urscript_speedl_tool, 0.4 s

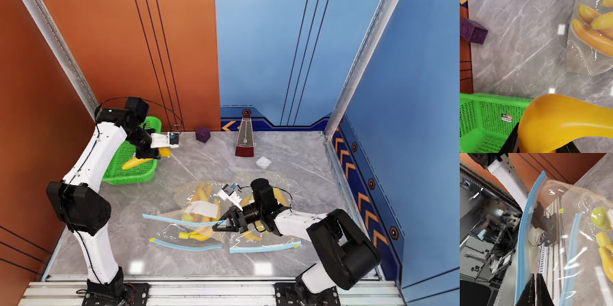R -45 709 295, -93 10 -35, -14 78 61, 3. L -269 648 553, 20 94 28, 10 27 -96, 33. Camera 880, 0 76 65, 100 0 0

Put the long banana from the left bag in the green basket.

speedl(in_tool([-0.003, 0.003, 0.003, -0.02, -0.02, -0.01]), a=5) # right
rq_move(255) # right
speedl(in_tool([-0.096, -0.055, 0.036, 0.04, 0.05, -0.17]), a=5) # left
rq_move(255) # left
